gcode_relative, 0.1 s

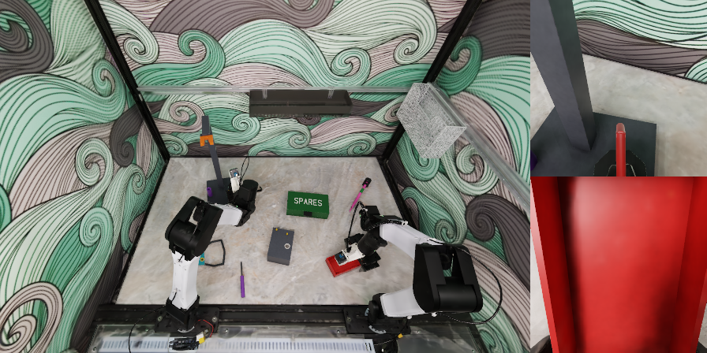R 199 -282 14, -5 13 -99, 94 35 -1, 83. L 496 191 97, 87 39 -29, 41 -91 0, 5. Camera -123 49 879, 64 1 -77, 0 -100 0

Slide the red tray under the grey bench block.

T1 G91 G1 X0.0 Y0.0 Z0.0 A0.0 B0.0 C0.0 S74.7
T2 G91 G1 X0.0 Y0.0 Z0.0 A0.0 B0.0 C0.0 S0.0
